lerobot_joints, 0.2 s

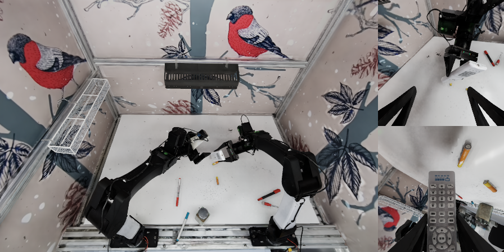R joints 13 108 77 -46 -54 73, 340 -86 126, -7 83 -56, -81 -37 -45, 49. L joints -32 87 60 0 27 21, 342 0 215, 44 -79 -43, -90 -42 -13, 91. Camera -99 85 884, 64 -2 -76, -1 -100 2
{"right_j1.pos": 12.8, "right_j2.pos": 107.9, "right_j3.pos": 77.5, "right_j4.pos": -46.0, "right_j5.pos": -54.4, "right_j6.pos": 72.9, "right_grip.pos": 54, "left_j1.pos": -31.6, "left_j2.pos": 86.7, "left_j3.pos": 60.0, "left_j4.pos": -0.2, "left_j5.pos": 26.6, "left_j6.pos": 21.1, "left_grip.pos": 100}

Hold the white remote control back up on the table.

{"right_j1.pos": 9.9, "right_j2.pos": 103.4, "right_j3.pos": 71.4, "right_j4.pos": -49.7, "right_j5.pos": -68.7, "right_j6.pos": 87.3, "right_grip.pos": 6, "left_j1.pos": -34.9, "left_j2.pos": 84.3, "left_j3.pos": 67.0, "left_j4.pos": -12.1, "left_j5.pos": 35.3, "left_j6.pos": 25.5, "left_grip.pos": 100}
